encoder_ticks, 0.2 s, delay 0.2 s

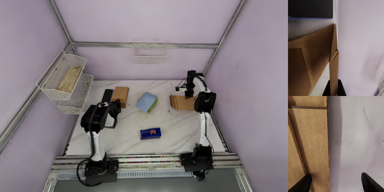R joints -10 148 139 -74 -1 -93, 520 -388 44, 12 -1 -99, 99 -11 12, 79. L joints -11 119 38 67 -3 -90, 472 217 64, 96 -14 -25, 25 -3 97, 6. Camera -115 77 875, 61 -8 -79, -9 -100 3
1939,3736,3634,1211,2034,990,79,1919,3406,2481,2808,2009,1019,6

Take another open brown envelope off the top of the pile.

1939,3736,3634,1211,2034,990,80,1919,3364,2502,2649,2016,1013,26
